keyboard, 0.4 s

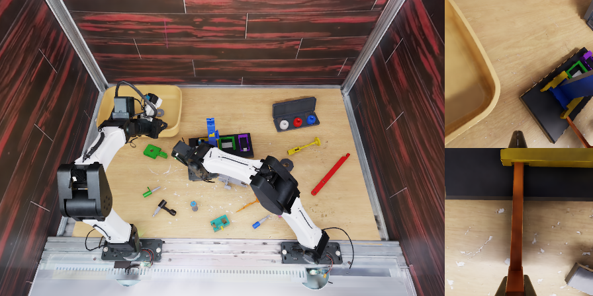R -80 943 414, -2 97 25, 99 -1 10, 12. L -225 828 563, 55 67 50, 82 -30 -49, 0. Camera 981, -1 87 49, 100 1 0

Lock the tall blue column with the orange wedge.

R> a1 w10 x5
